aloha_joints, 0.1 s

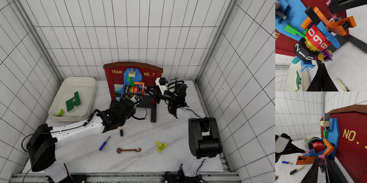R joints 5 99 56 45 -62 3, 420 -123 257, 39 92 1, 92 -39 -1, 13. L joints -54 97 73 -11 -38 18, 364 -10 207, 87 -16 -46, -43 -68 -59, 0. Camera -120 -62 880, 64 0 -76, 0 -100 0
[-0.935, 1.690, 1.268, -0.187, -0.661, 0.319, 0.00, 0.079, 1.725, 0.981, 0.790, -1.086, 0.056, 0.14]

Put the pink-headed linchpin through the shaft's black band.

[-0.935, 1.690, 1.268, -0.187, -0.661, 0.319, 0.00, 0.052, 1.804, 1.066, 0.789, -1.242, 0.069, 0.00]
